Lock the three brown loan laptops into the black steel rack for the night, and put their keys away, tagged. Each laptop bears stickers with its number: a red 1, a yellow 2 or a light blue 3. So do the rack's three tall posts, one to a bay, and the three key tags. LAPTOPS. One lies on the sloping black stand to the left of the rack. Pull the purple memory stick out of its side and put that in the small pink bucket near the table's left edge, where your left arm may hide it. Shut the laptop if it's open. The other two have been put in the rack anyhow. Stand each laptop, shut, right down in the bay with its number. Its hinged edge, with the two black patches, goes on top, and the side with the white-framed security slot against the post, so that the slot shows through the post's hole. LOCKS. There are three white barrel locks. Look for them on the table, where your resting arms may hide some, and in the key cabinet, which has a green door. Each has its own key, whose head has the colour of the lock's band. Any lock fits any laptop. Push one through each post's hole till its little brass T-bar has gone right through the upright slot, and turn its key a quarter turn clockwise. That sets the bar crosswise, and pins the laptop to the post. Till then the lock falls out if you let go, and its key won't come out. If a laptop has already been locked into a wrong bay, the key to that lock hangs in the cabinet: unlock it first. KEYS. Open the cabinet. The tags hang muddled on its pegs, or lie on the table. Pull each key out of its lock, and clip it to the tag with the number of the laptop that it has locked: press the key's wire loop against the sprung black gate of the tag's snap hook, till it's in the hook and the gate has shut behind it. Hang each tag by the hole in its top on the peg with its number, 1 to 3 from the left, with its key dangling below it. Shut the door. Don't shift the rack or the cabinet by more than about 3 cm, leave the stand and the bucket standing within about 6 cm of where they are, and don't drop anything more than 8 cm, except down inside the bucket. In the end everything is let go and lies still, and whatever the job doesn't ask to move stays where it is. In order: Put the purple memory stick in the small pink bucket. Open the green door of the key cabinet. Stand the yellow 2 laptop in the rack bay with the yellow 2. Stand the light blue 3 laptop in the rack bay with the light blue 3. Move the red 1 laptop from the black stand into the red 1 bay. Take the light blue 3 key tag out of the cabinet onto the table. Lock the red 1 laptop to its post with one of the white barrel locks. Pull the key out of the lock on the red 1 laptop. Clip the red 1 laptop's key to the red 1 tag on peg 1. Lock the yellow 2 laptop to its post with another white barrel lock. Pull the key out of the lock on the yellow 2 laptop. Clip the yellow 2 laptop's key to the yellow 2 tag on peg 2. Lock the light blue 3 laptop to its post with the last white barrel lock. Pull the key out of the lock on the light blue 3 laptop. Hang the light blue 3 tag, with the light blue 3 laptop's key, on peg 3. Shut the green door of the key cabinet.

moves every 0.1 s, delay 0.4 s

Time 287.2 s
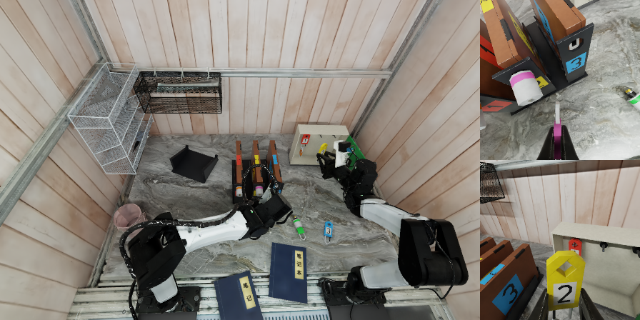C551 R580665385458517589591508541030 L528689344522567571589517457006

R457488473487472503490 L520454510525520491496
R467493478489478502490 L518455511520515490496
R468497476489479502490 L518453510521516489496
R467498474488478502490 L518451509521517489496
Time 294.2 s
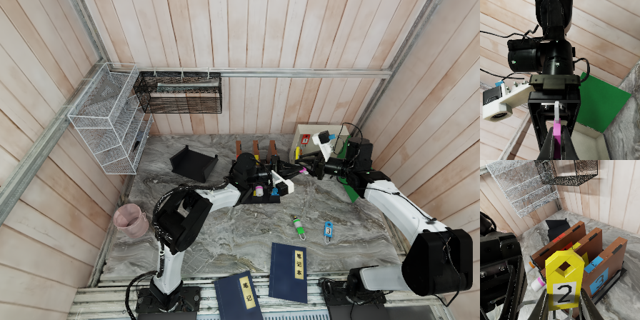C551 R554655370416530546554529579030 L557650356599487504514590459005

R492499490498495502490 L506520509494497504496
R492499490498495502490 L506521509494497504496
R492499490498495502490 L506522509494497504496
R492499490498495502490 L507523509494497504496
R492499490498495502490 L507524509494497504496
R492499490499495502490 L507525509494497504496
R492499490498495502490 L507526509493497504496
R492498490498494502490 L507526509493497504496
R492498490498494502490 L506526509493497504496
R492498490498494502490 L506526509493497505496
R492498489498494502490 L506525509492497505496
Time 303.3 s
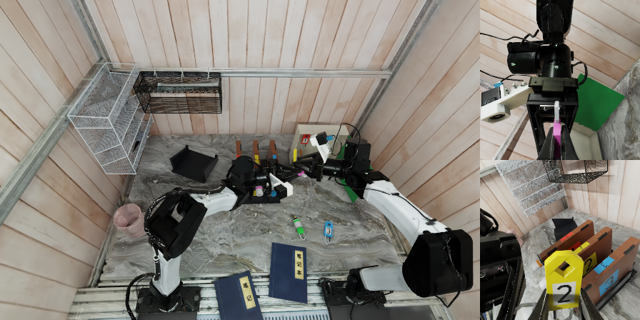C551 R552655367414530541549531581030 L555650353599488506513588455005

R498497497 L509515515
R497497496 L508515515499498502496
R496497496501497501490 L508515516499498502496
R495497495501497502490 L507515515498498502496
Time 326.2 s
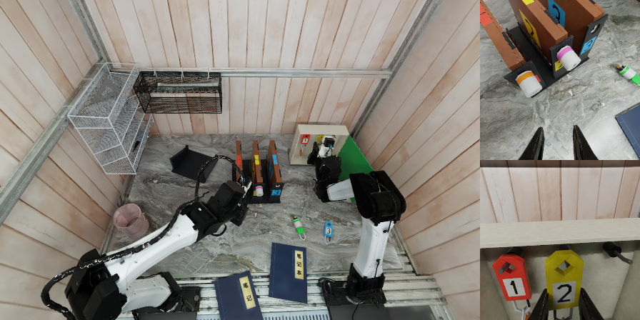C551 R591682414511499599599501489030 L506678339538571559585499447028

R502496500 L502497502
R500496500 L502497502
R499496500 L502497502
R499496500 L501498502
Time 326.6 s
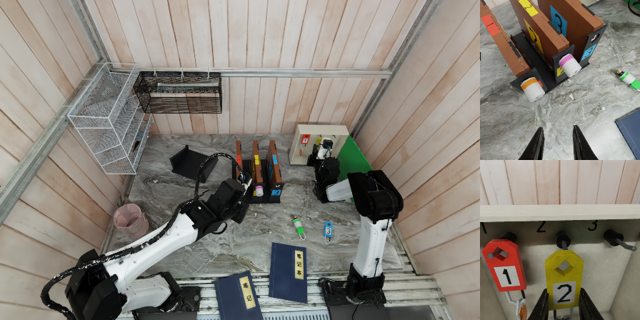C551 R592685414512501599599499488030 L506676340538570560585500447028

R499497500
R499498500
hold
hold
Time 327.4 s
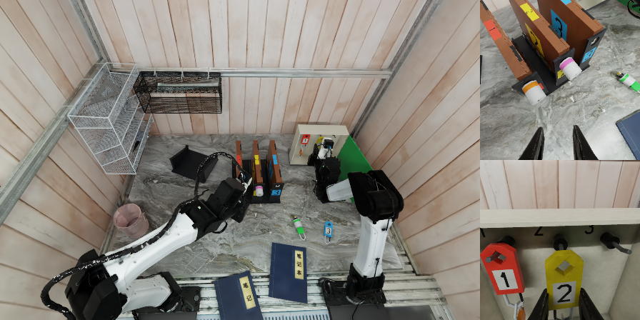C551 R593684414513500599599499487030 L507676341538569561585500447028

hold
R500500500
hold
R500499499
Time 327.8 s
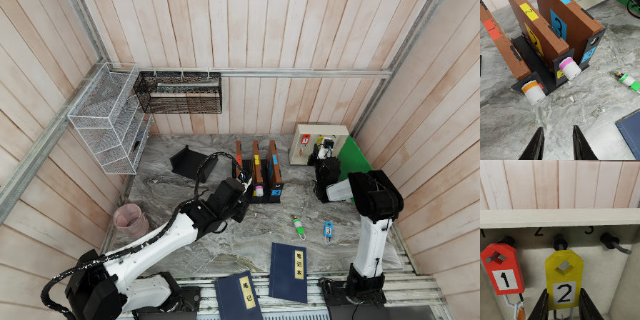C551 R593684414513500599599499487030 L507676341538569561585500447028

hold
R501498499
R501498499
R501498499
R500497499
R500497499
R500498499
R500498499
R500498499
R500498499
R500498499
R500498499
R500498499
R501498499
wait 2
R500503499
R500503499
hold
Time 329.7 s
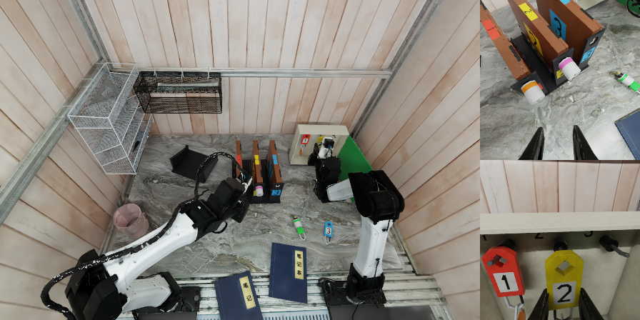C551 R593683414513499599599500487030 L507676341539569561585500447028

hold
hold
hold
R500500501
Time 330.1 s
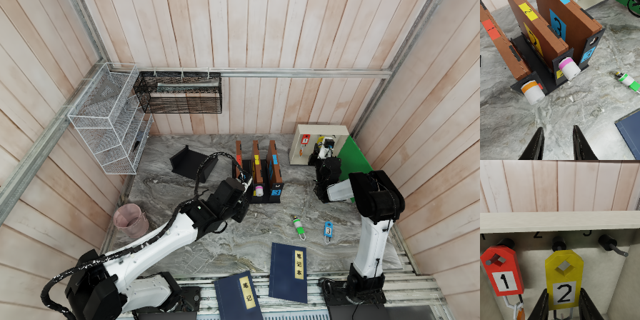C551 R593683414513500599599499487030 L507676341539569561585500447028

hold
R500500502
R500500503
R499500505
R499499506
R499499507
R499498508
R499497508
R499498507
R499500506
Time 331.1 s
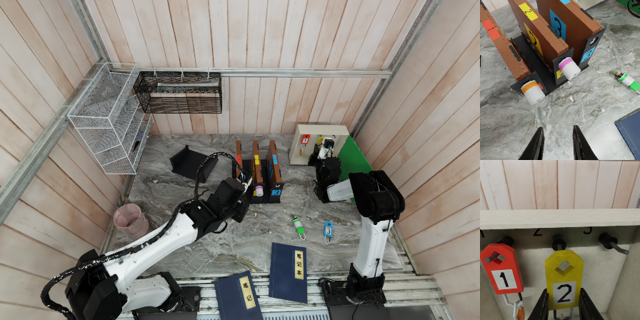C551 R593684414513501599599499487030 L507676341539569561585500447028

R499500506
R500500506
R500501505
R500505503
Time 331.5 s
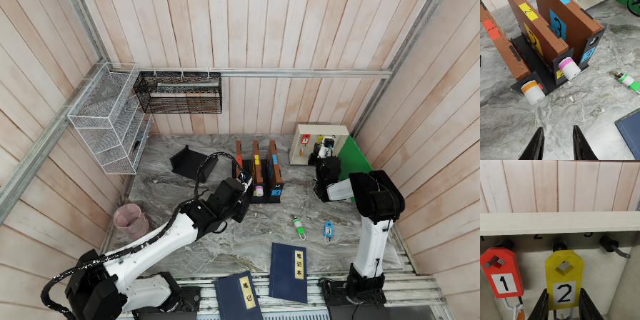C551 R593683415513501599599499487030 L507676341539569561585500447028

R500505502
R500505501
R500504500
R500503500
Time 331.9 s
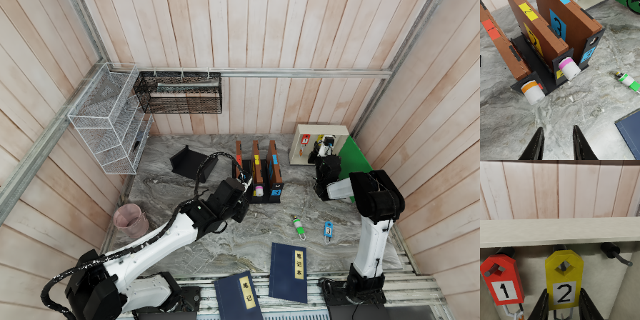C551 R593682416513499599599500487030 L507676341539569561585500447028

hold
hold
hold
hold
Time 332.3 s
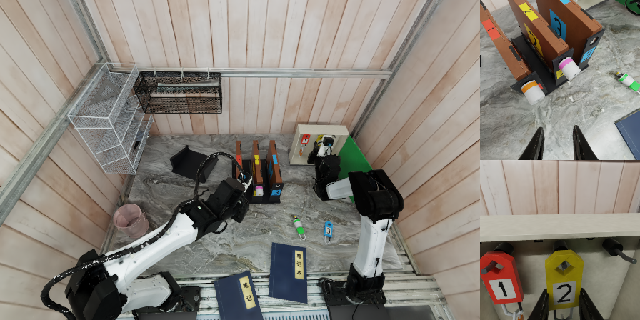C551 R593683416513500599599499487030 L507676341539569561585500447028

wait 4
R500499502
R500499504
R500500507
R501500508
R501501508
R501502507
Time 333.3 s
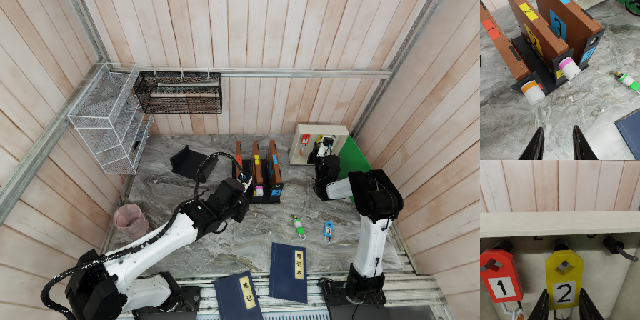C551 R593684416513500599599499487030 L507676341539569561585500447028

R500503507
R499504505
R499504503
R499504501
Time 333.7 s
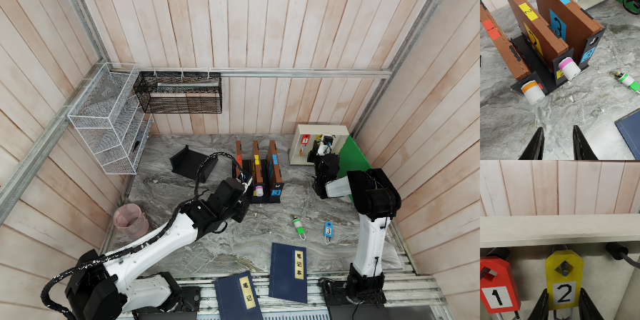C551 R593683419513499599599500487030 L507676341539569561585500447028

R499504501
R499504501498499500514
R499503500498499500512
R500503500499499500511
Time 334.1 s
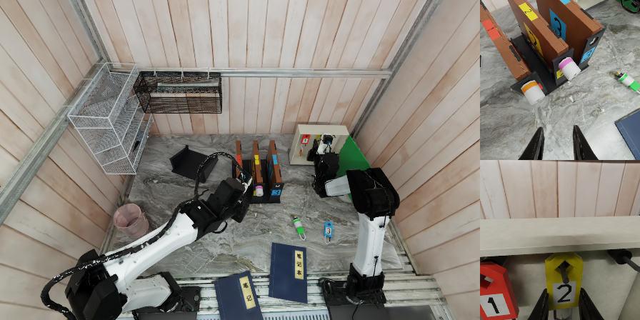C551 R593683420513498599599500487030 L507676341539569561585500447028

R500502500
hold
hold
hold
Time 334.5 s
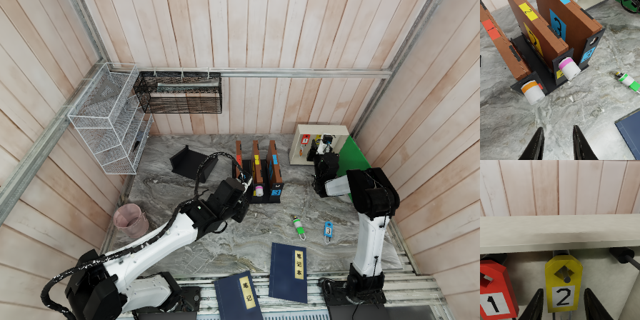C551 R593684420513500599599499487041 L507676341539569561585500447028

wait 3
R499501494
R499501489
R497502476499500500506
R494500464499500500506
R492492456500499500500
R489479455503498501500
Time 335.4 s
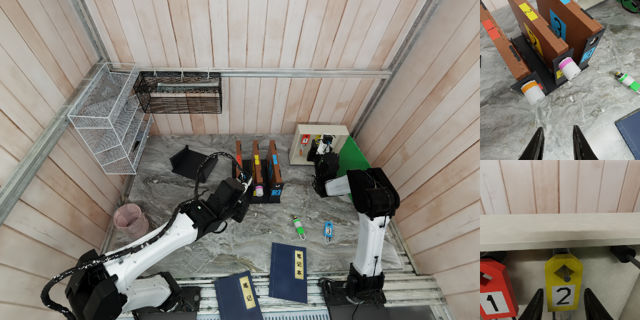C551 R593685420512501599599499488041 L507676341539569561585500447028

R488474457504498501500
R488480457502498501500
R488488457499498501500
R488494456496498501500
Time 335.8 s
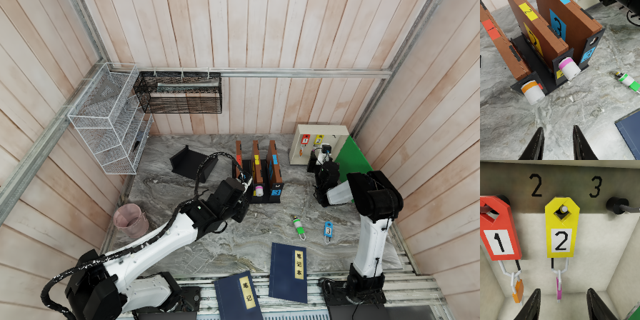C551 R592693408510511599599497490047 L507676341539569561585500447028

R492494467
R493498467495499501500
R493504464493499501500
R490509455490498500500
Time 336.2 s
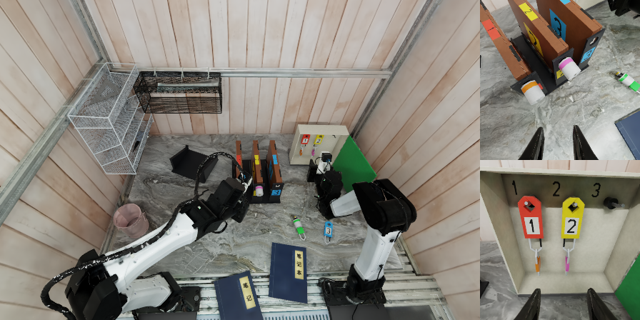C551 R587691394505514599600496495047 L507676341539569561585500447028

R492506465493499500500
R493508465492499500500
R494511462491499500500
R492514456489498500500
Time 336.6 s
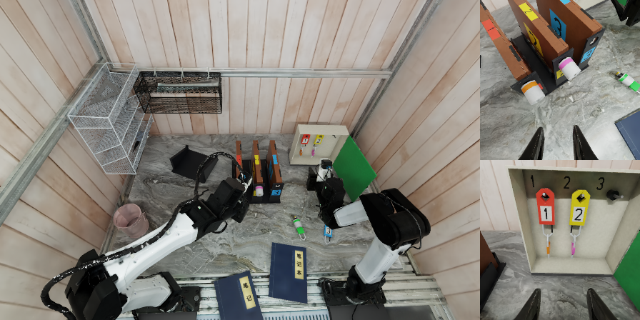C551 R584691384501521598600496499047 L507676341539569561585500447028

R491513455489498500500
R492516455488499500500
R493520452487499499500
R498519462489500498500
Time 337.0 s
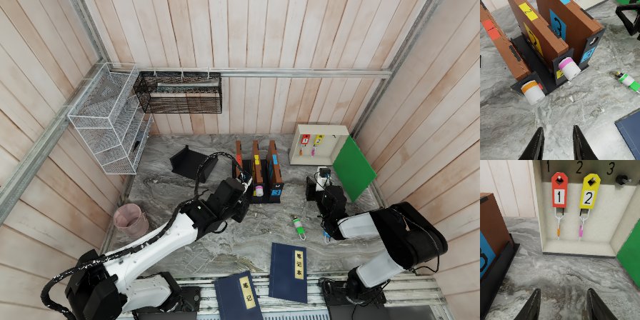C551 R580693373497528596600496505047 L507676341539569561585500447028

R499520462488500498500
R499522459487500498500
R495523452486499498500
R500521461488501497500
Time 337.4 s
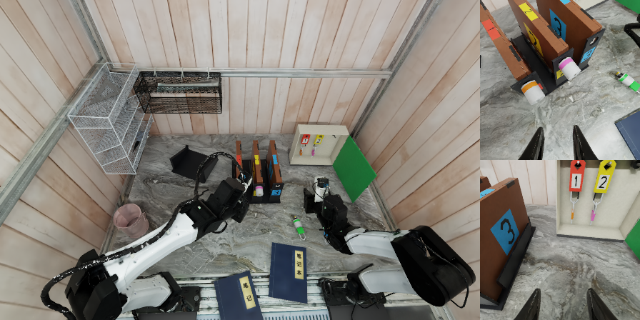C551 R575694361490536593599498511047 L507676341539569561585500447028

R503525461487502496500
R504528458486502495500
R501527453486500496500
R505523461488502496500
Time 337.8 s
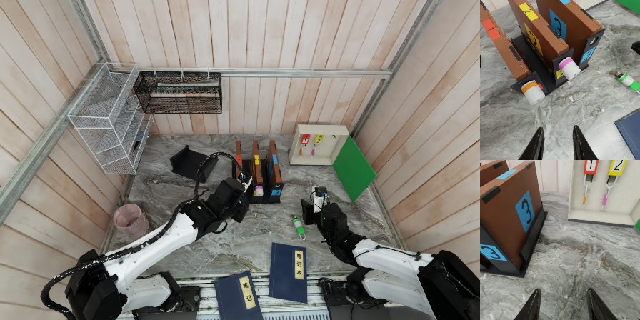C551 R570696350484543589599500517047 L507676341539569561585500447028

R510524467489503495500
R511524471490504494500
R510519474492504494500
R510516478494504495500
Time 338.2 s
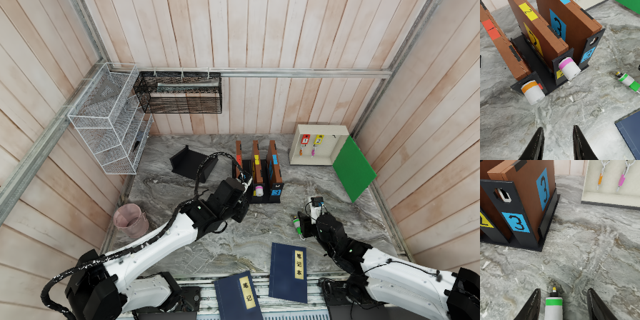C551 R566699338480552583597503522047 L507676341539569561585500447028

R511512483495504496500
R510507489497505497500
R509505491498504497500
R507503492499503497500
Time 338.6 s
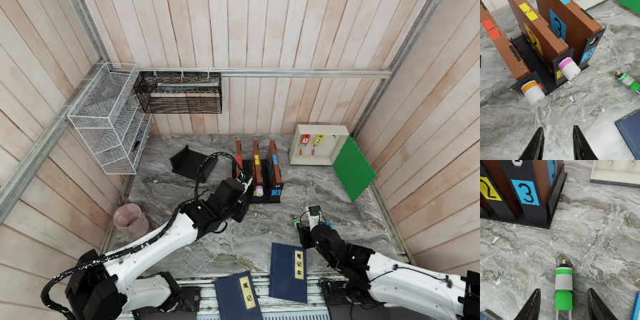C551 R565704330480560577597502524047 L507676341539569561585500447028

R506501493500503498500
R505500493500503498500
R505498495501503498500
R506497498502504498500
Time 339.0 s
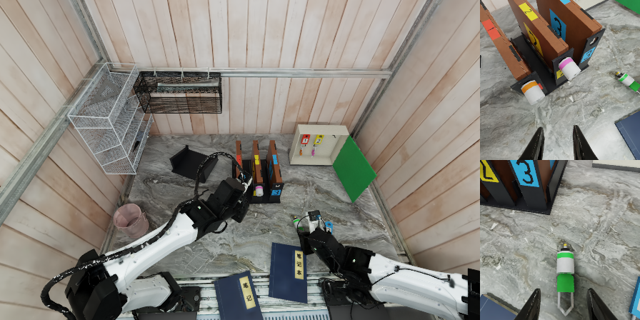C551 R566707326481564574597502524047 L507676341539569561585500447028

R507496501502504498500
R507496502503504499500
R506496502503503499500
R506496502503503498500
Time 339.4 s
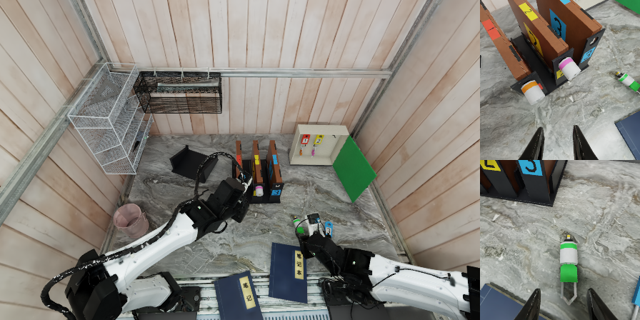C551 R565708324480566573597502525047 L507676341539569561585500447028

R505497502502502498500
R504498501
R502498501
hold
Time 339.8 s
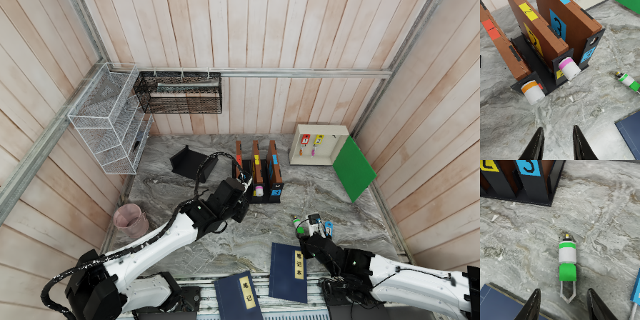C551 R566707324482565574597502523047 L507676341539569561585500447028

hold
hold
hold
R499503502
